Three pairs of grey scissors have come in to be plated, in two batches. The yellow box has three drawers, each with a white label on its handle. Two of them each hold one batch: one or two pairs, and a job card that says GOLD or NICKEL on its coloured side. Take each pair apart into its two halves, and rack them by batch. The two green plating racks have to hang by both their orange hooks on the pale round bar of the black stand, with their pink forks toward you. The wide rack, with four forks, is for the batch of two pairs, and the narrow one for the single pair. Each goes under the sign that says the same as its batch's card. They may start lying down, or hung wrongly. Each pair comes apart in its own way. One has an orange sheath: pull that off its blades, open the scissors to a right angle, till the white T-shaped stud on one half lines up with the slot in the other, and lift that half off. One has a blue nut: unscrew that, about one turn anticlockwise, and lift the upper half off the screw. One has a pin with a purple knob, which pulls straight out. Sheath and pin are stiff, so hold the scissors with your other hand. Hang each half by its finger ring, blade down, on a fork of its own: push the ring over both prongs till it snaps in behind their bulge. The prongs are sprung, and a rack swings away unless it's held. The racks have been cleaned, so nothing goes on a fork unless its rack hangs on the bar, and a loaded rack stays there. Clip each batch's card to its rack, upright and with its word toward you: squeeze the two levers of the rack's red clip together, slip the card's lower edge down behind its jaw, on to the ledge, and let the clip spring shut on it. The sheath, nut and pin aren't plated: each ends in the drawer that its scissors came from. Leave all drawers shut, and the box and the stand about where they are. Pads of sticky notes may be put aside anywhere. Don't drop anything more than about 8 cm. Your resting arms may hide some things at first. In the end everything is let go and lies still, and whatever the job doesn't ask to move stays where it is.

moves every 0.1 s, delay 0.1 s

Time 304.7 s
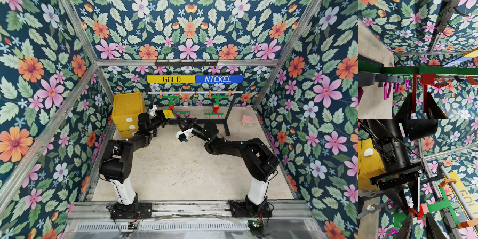C550 R499652377414485549524404513020 L492656396576496565500400494016

hold
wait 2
R495500504
R490499506
R488498508
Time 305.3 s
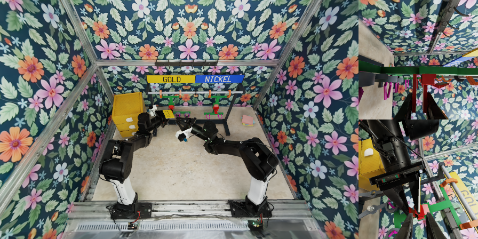C550 R498652378414485549524404513020 L492656396576496565500400494016

R489500507
R491501507
R495501505
R495501504
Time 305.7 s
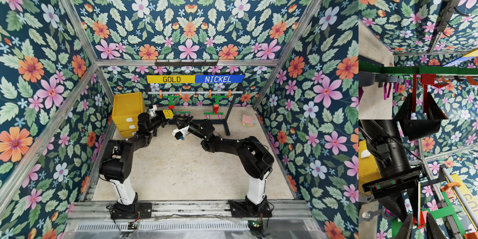C550 R494651380414485549524404514020 L492656396576496565500400494016

R495501504
R493500505
R494501506
R496501504
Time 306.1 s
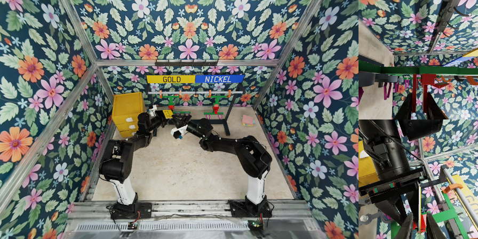C550 R492651381414485549524404514020 L492656396576496565500400494016

R499501503
hold
hold
R500500501501501500480
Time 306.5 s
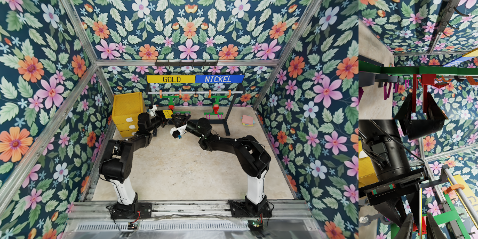C550 R491651381414486549524404514020 L492656396576496565500400494016

R500500501501501500480
R500500501501501500493
R500503500
hold
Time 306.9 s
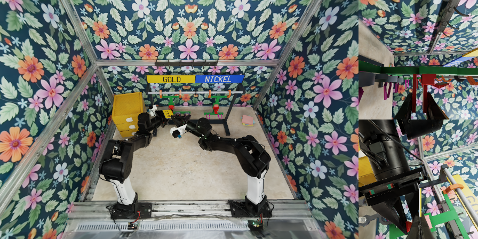C550 R491650382414485549525404513002 L492656396576496565500400494016

hold
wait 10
R509497497
R517492494
R529493487
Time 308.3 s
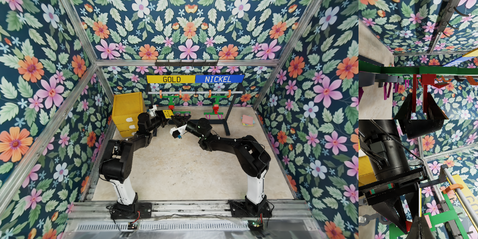C550 R491651381415485550524404512002 L492656396576496565500400494016

R537494480
R538493480
R535495476499501500498
R531498472498504499498
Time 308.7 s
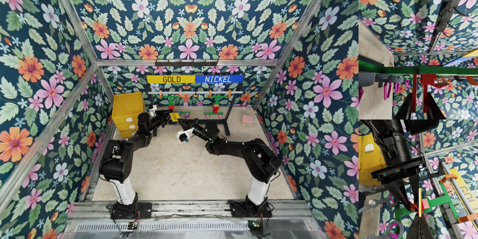C550 R501652377416487552523404513002 L492656396576496565500400494016

R527497473498505500498
R522496473498511498498
R519502473497516496498
R516510471495521494498
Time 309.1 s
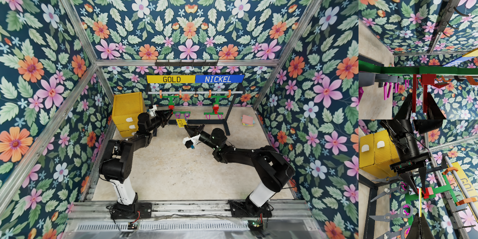C550 R510657368419494558520403517002 L492656396576496565500400494016

R517513475494525493498
R517515481493528492498
R518516485493529491498
R518517487493530491498
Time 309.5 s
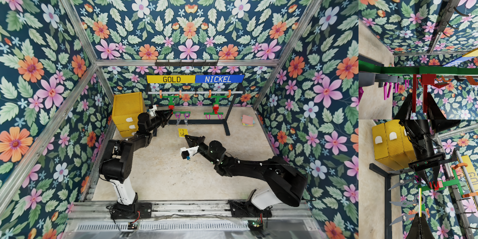C550 R511663356431505572514403521002 L492656396576496565500400494016

R518518487492531491498
R518519487492531492498
R517518487492532493498
R514517489492532494498
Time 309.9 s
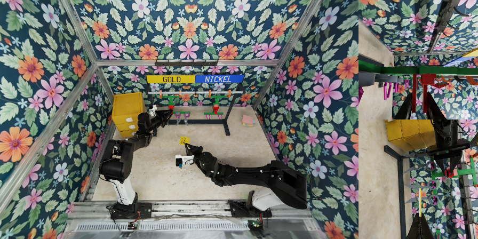C550 R512672349451519585506404526002 L492656396576496565500400494016

R511518489492532494498
R511522488492532494498
R512526486492532494498
R514530484492532493498
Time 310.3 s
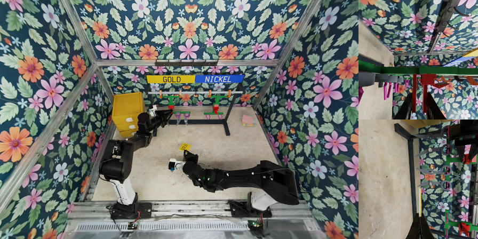C550 R510680343477531592505406533002 L492656396576496565500400494016

R516534482493531493498
R520523487496523495498
R524524486497522494498
R524522486497521494498
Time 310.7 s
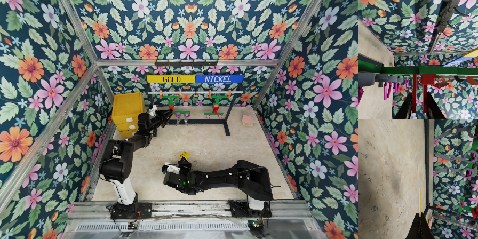C550 R510692338502540592506408540002 L492656396576496565500400494016

R515520486498520495498
R516519489499514496498
R519514493500510497498
R515510498500507499498
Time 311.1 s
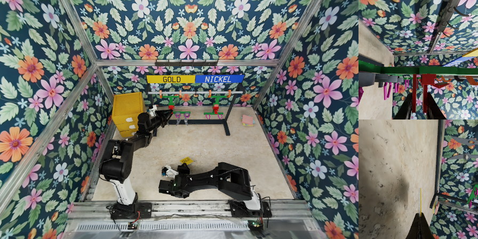C550 R512702334518542589508409542002 L492656396576496565500400494016

R509509499500505500498
R506509499500503499498
R505506499
R504505500
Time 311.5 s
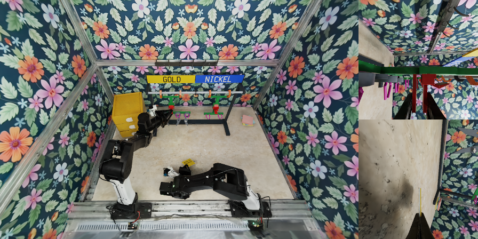C550 R514706334521542588509409541002 L492656396576496565500400494016

R504505500
R504507500
R504508500
R505506500
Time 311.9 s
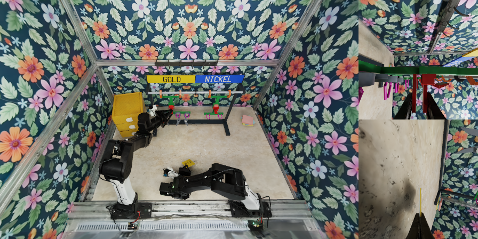C550 R513708334521542588509409541002 L492656396576496565500400494016

R505503500
R505501500
R505500500
R505500500
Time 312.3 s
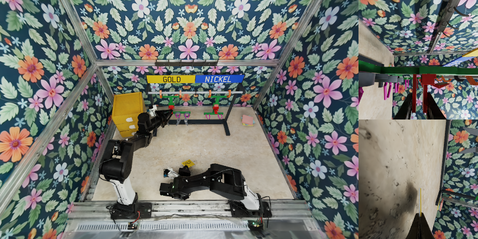C550 R513709334521542588510409541002 L492656396576496565500400494016

R505500500
R505500500
R504500500
R503500500
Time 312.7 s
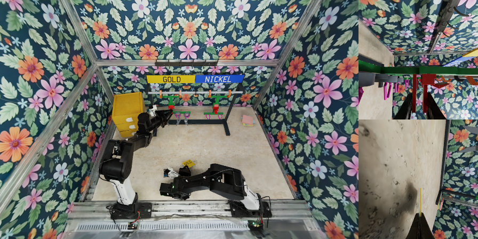C550 R514709333522542588510409541002 L492656396576496565500400494016

R502500500
hold
hold
hold
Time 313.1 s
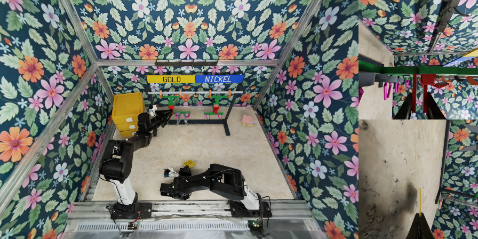C550 R515709333523542588509409541002 L492656396576496565500400494016

hold
R500502500500501501520
R500503500500501500520
R500503500500500500515
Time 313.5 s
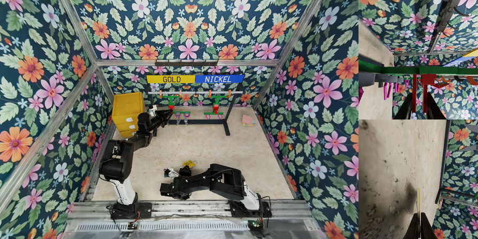C550 R515709333523542588509409541013 L492656396576496565500400494016

hold
R496498493
R494498485
R492497477
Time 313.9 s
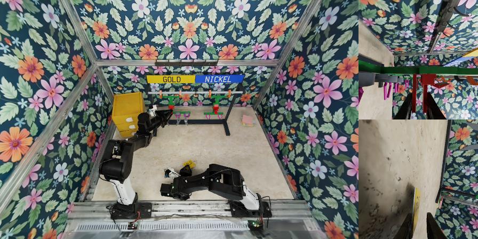C550 R515710333524542588508409541021 L492656396576496565500400494016

R489496472
R490486475
R494478479
R497468487
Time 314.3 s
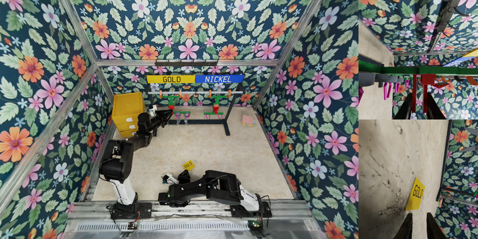C550 R512709325522542588508409541021 L492656396576496565500400494016

R499462493
R500469496
R499474498
R498480498500500504500
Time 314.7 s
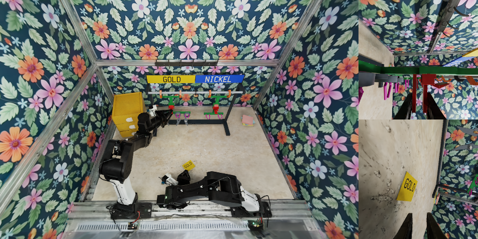C550 R513703323524541588506409541021 L492656396576496565500400494016

R496484498500500504500
R496485498500500505500
R495485498500500505500
R495486498500500505500
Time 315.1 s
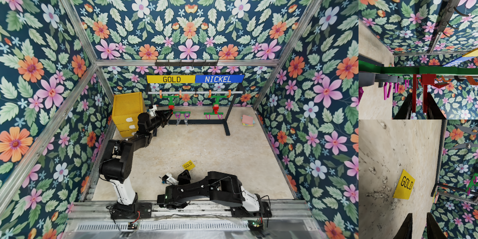C550 R513702323525541588506409541021 L492656396576496565500400494016

R496491498500500503500
R498497498
hold
R501502500
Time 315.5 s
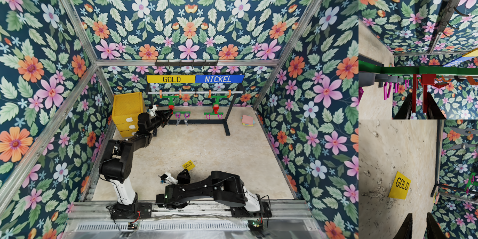C550 R512698323523542588510409540021 L492656396576496565500400494016

R500502500
R500502500
R500502500
R500502500
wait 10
R500500501496496501540
R501499501492493502540
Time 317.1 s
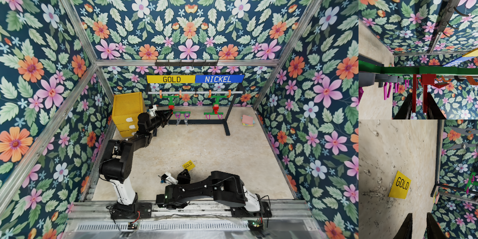C550 R512698323523542588510409541021 L492656396576496565500400494016

R502497503487488504523
R500490505483485508500
R496489507481483510500
R493493509480481510500
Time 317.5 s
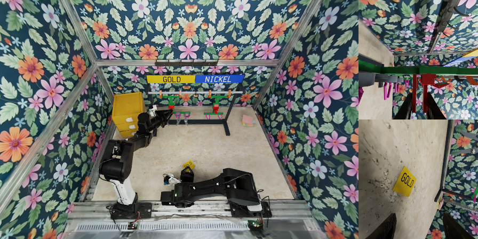C550 R515698322514553584507415552062 L492656396576496565500400494016

R491498509480479509500
R490501508479478508500
R489500508480477509500
R489499508480476510500
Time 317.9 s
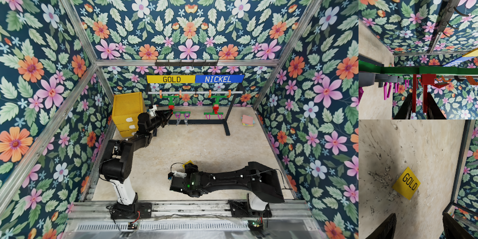C550 R517698326499570572503428570062 L492656396576496565500400494016

R490499508480475511500
R490499508480475511500
R490499508480475512500
R490499507480474512500
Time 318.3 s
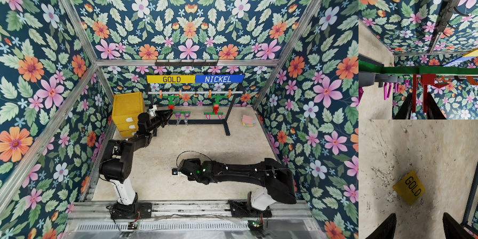C550 R518699330486582556496443582062 L492656396576496565500400494016

R491500506481474512500
R492498505481473513500
R490496505482473514500
R490495506482473514500
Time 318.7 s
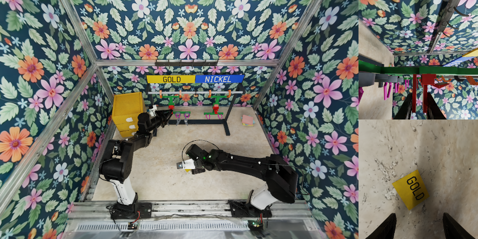C550 R521702335472591531485464592062 L492656396576496565500400494016

R489496506481473514500
R492498503482474513500
R492497498486478512500
R493495495488479511500
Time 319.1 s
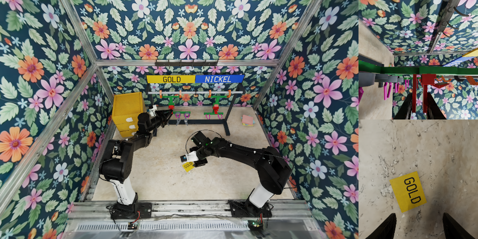C550 R521703340461592507472481594062 L492656396576496565500400494016

R494494495488481511500
R495494499488482511500
R499495500485482511500
R501495498483480512500
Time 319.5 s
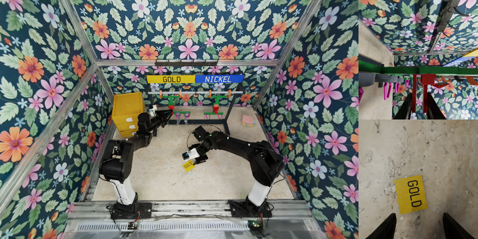C550 R521704341456589490459490591062 L492656396576496565500400494016

R501494494483480512500
R501493489484481511500
R500491486488486510500
R499491488492491508500
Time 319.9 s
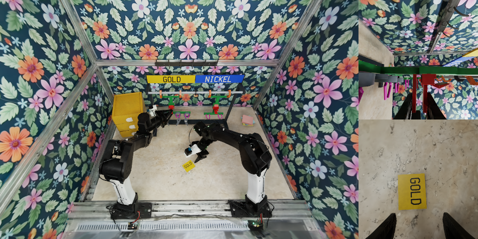C550 R522704343454584470447501585062 L492656396576496565500400494016

R499491489495494507500
R498492494497496506500
R497493497498497506500
R497494498499498506500
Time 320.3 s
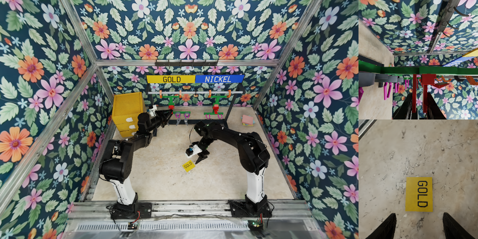C550 R522704341454582464443504582062 L492656396576496565500400494016

R497496498499499505500
R498497498499499503500
hold
hold
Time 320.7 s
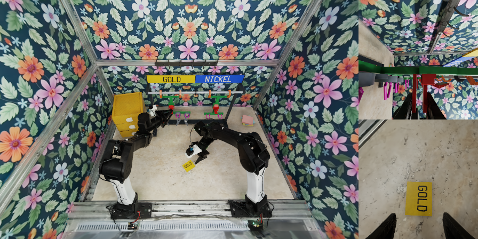C550 R521702340451579462441502581062 L492656396576496565500400494016

hold
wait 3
R501512500500501500500
R501521500501502500500
R501525499
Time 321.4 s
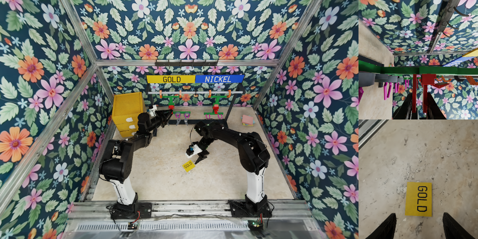C550 R521703339451578462441502581062 L492656396576496565500400494016

R500525501
R498522504
R498520504501503500500
R498518503
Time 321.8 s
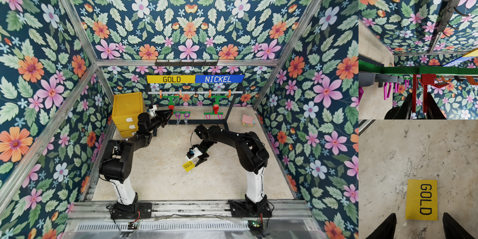C550 R522709339451578462441502581062 L492656396576496565500400494016

R499514503
R499513503
R499514502
R500515501
